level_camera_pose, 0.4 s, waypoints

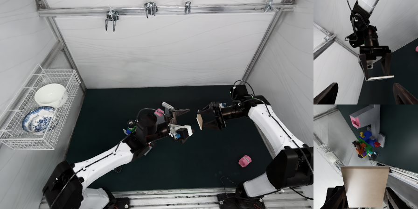R 207 618 432, -88 47 7, 38 78 -50, 59. L 126 552 375, 93 1 37, 24 76 -61, 88. Camera 875, 0 77 64, 100 1 0
R552655358412547507538578450059 L532638344593501537524576439088

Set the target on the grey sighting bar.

R548644354407536504527577442047 L532639344593502537523575438088
